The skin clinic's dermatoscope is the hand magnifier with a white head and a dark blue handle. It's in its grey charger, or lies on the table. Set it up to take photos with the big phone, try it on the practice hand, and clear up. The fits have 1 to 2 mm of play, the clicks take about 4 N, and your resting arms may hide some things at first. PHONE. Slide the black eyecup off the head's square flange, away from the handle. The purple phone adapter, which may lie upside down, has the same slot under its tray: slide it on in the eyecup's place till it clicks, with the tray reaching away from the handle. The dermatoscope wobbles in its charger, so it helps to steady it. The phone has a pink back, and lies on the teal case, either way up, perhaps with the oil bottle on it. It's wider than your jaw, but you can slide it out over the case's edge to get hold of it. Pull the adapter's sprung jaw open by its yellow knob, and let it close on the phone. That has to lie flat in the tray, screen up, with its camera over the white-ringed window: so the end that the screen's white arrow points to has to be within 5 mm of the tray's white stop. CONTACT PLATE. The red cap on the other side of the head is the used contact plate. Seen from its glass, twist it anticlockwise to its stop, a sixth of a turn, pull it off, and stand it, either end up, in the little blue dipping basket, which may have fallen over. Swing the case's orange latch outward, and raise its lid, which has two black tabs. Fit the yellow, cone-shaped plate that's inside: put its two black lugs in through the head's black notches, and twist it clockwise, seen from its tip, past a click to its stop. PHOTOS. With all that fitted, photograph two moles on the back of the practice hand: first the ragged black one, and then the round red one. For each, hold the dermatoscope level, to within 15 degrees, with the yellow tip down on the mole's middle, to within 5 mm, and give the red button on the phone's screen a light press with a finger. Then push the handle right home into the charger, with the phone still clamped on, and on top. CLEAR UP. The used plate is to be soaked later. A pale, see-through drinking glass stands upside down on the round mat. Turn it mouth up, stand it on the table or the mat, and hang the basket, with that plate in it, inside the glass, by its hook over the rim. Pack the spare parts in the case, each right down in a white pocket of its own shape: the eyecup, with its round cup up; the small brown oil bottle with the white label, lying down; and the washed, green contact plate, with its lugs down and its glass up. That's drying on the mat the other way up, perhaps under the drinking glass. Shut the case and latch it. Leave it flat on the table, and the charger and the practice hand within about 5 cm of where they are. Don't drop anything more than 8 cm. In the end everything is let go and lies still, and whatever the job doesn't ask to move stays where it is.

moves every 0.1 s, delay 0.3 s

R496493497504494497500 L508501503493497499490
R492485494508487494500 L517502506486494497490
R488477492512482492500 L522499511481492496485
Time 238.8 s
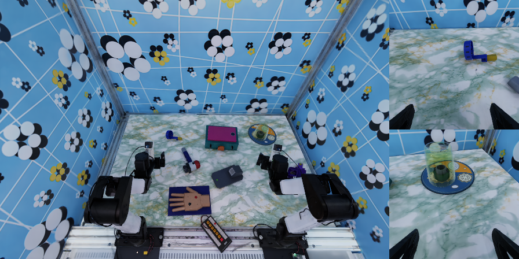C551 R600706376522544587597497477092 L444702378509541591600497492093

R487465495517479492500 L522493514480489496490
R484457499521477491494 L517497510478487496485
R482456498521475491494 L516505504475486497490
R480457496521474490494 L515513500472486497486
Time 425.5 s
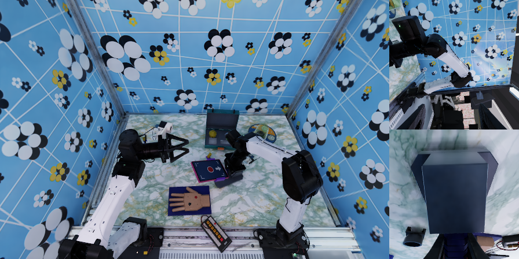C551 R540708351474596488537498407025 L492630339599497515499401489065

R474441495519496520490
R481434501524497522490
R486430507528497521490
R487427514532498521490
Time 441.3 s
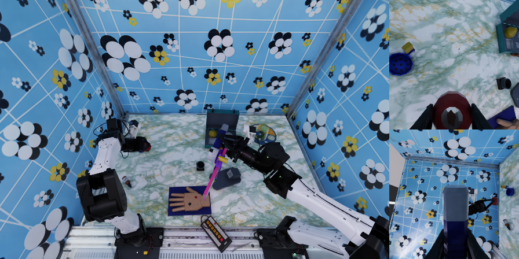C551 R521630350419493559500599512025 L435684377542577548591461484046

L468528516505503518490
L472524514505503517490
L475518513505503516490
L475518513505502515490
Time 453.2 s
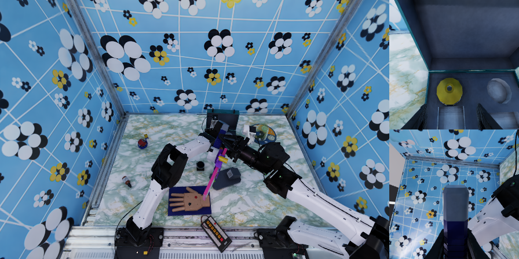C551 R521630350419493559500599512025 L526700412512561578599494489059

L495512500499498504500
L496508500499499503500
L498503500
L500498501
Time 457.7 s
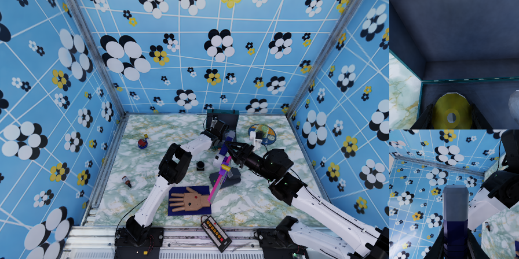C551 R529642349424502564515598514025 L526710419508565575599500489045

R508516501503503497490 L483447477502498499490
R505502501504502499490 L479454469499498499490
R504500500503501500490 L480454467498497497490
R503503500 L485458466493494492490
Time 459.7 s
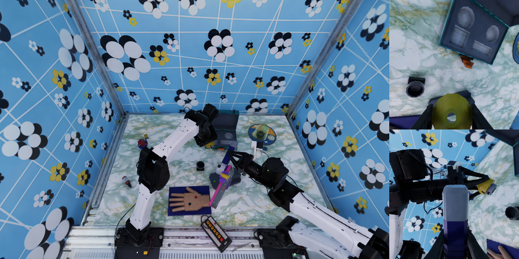C551 R534658350428511569526596513025 L516681379530593523588464532045

L489475453474489485490
L489477452473489486490
L491477453473489485490
L492476454473489485490
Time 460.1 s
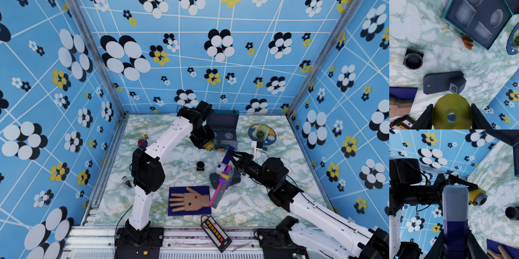C551 R534658350428511569526596513025 L514675371542590509578459548045

L492475453473489485490
L493474455473490485490
L494474456474490485490
L495477465479492488490
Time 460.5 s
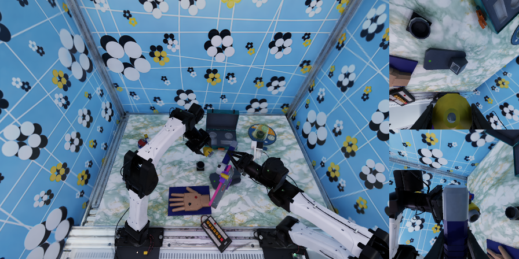C551 R534658350428511569526596513025 L512673360554584493567462564045

L499480468482493490490
L503482472486495492490
L504484473487495493490
L503484478490496494490
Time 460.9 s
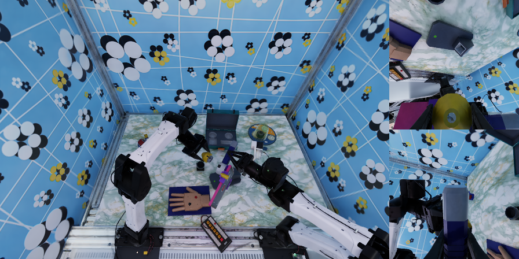C551 R534658350428511569526596513025 L511669351564575482558468575045

L504485482492497496490
L506487483494498497490
L507489482495499497490
L507490481495499498490
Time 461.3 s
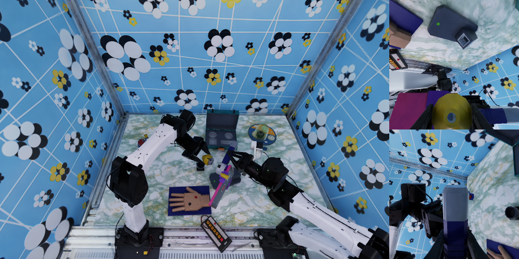C551 R534658350428511569527596512025 L511668348568570480553472580045

L506489482495499498490
L505488485496499498490
L501489486496499498490
L499489487496499499490
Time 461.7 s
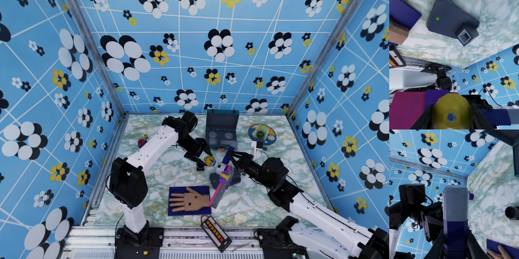C551 R534658350428511569527596512025 L514668346569569479552472581045

L498489487495499499490
L498488488495499499490
L498488488496499499490
L498489488496499499490
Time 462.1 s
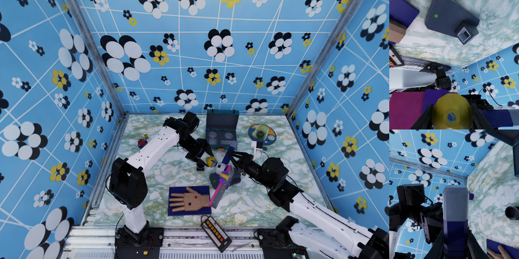C551 R534658350428511569527596512025 L515669345569569479552472581045

L498492490497500499490
L498497493497500500490
L499502497
L500504499
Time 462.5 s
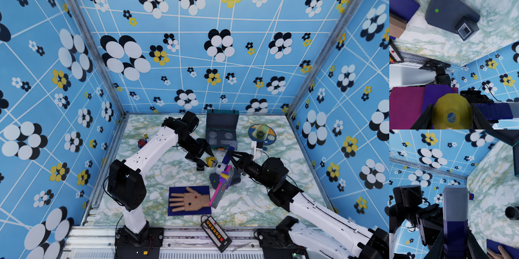C551 R534658350428511569527596512025 L515666343571568479551472582045

L500504501
L500504501
L500503501
L500503501
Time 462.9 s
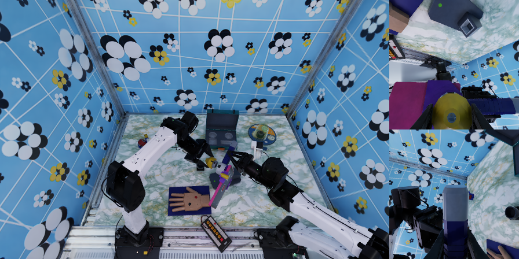C551 R534658350428511569527596512025 L515665342571567478551474582045

L501502502
L501502502
L501502502
L501502502
L501502502
L500502501
L500502501
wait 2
L503501499499499498490
L505500497497499495490
L506499495497499494490
L505494496498499494490
L504491498500499495490
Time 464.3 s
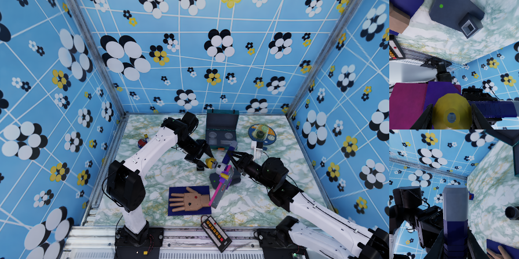C551 R534658350428511569527596512025 L515666342571567477551475582045

L503489498501499496490
L501490498502500497490
L500490497502500497490
L500490497501500497490
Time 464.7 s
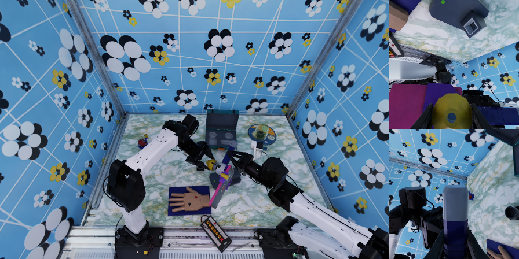C551 R534658350428511569527596512025 L516668341573564475549477584045

L500491497
L500492498
L500495499
hold
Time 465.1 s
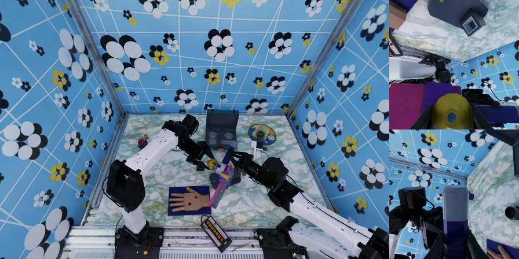C551 R534658350428511569527596512025 L516667341573563475549476584045

hold
hold
hold
L500501499
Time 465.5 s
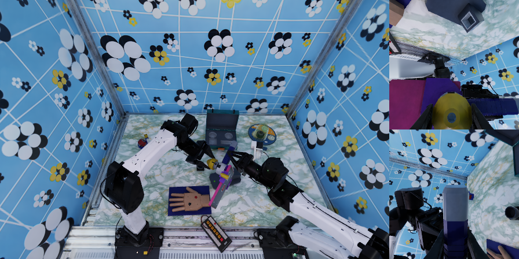C551 R534658350428511569527596512025 L516665340575562476549474584045

L501501498500500501490
L501501499
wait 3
L502500499
L505500497
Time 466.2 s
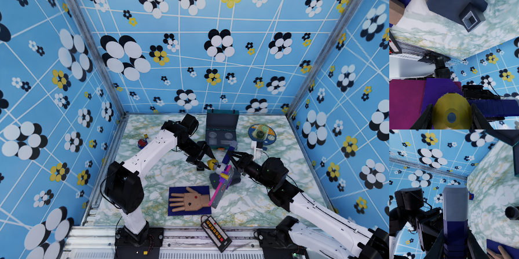C551 R534658350428511569527596512025 L517665340574562475549475584045

L504500497
L502500499
hold
L502501499
L502502499
L503503498
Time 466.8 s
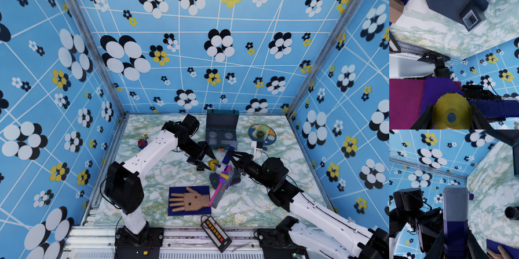C551 R534658350428511569527596512025 L517665340574562475548476584045

L503504498
L503504498
L501503500
L500501501
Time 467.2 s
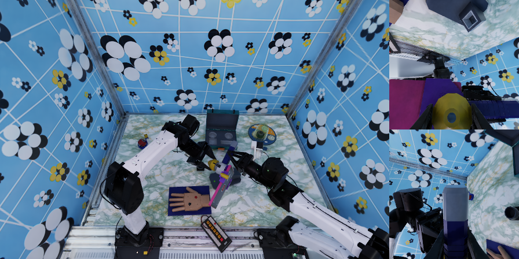C551 R534658350428511569527596512025 L518666339574562475548476584045

L500500500
hold
hold
L499500501
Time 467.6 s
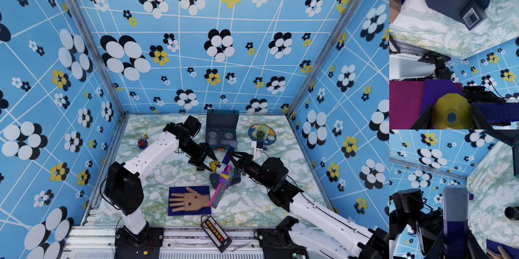C551 R534658350428511569527596512025 L519666339575562475549475583045

L498500502
L498500502
L499500502
L499501502
L499500501
L501500500
L504499498
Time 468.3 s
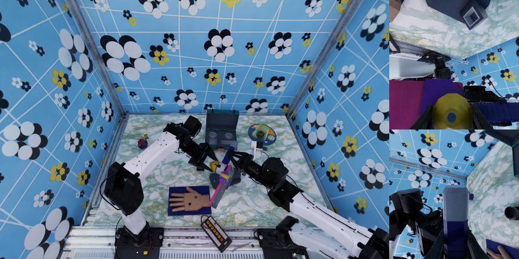C551 R534658350428511569527596512025 L519666338574562475549475584046

L506499497
L505499497
L503500499
L503500499
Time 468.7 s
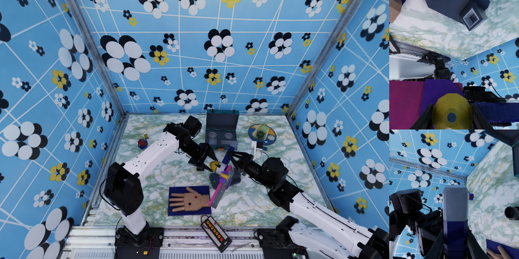C551 R534658350428511569527596512025 L519666338574563476549475584046

L503500499
L503500499
L503500499
L502500499
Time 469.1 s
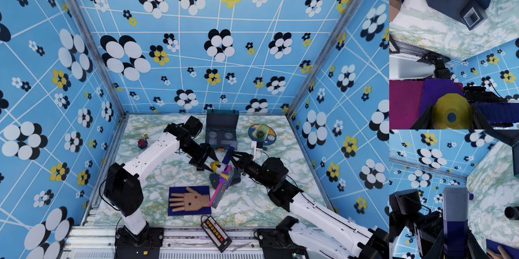C551 R534658350428511569527596512025 L520666338574563476548475584046

L502500499
L502500499
L502500499
L502500499
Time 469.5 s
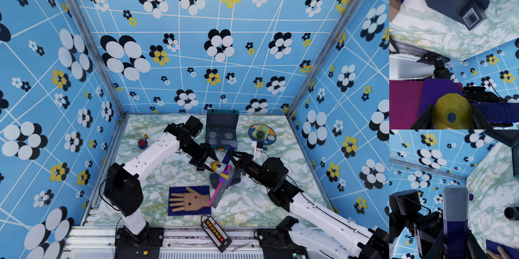C551 R534658350429511569527596512025 L520666338574563476548475584046

L502500499
L502500499
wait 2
L502500499505499495490
L502500499512498491490
L502498500517496488490
R501495500 L503495502520496486490
R502495502502502502490 L504495504521495486490
R503495502501503502490 L504495505522496486490
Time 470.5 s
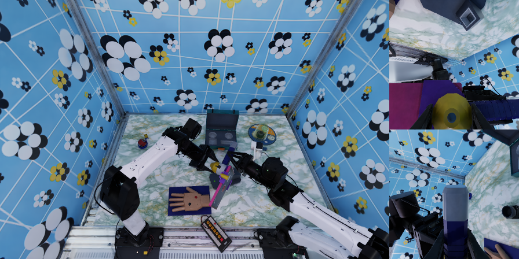C551 R534659349428513568528595512025 L520667337577561481545468583046

R503495502501503502490 L504495505522496486490
R503495503502503502490 L504495505522496486490
R503496502502502502490 L504496505522496486490
R502496502502502502490 L505496505522496486490
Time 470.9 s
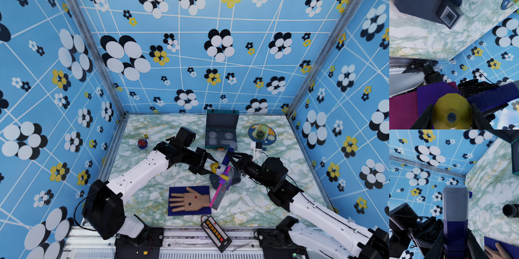C551 R533659349427513567528595512025 L520667337586552497535446577046

R502495502 L504495505522495486490
R502494502 L504494505522495485490
R501493502 L504493505522495485490
R501494501 L504493504522495485490
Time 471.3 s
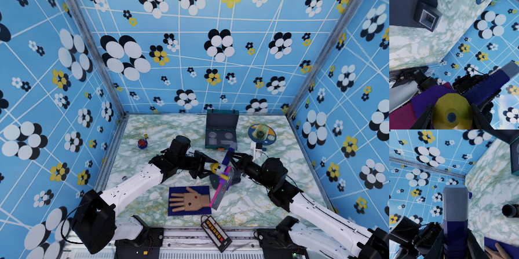C551 R534660349428513568528595511025 L520667338591540509524429566046

R500494500 L503494504522495486490
R499494500 L503494502522496486490
R499494499 L503493502523496485490
R499495499 L503494502523496485490
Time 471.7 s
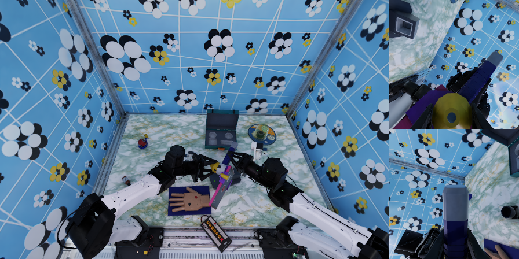C551 R534660350429513569528595511025 L521667339595522523508413549046

R499496500 L504495502518497489490
R499495499 L503494502512498493490
R499495499 L503494501508499497490
R498495499 L502495501506499498490
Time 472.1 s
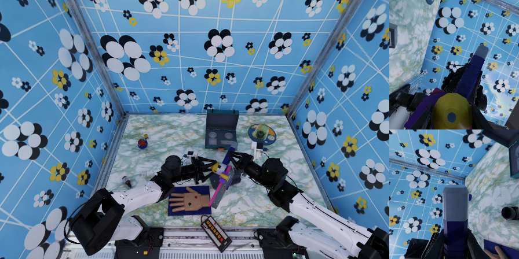C551 R534660350429512569528595512025 L521667339596504529494405531046

R498496499 L502495501506499498490
R498497498 L502495501506499499490
R498497499 L502495501505500499490
R498497499 L501496501505500499490
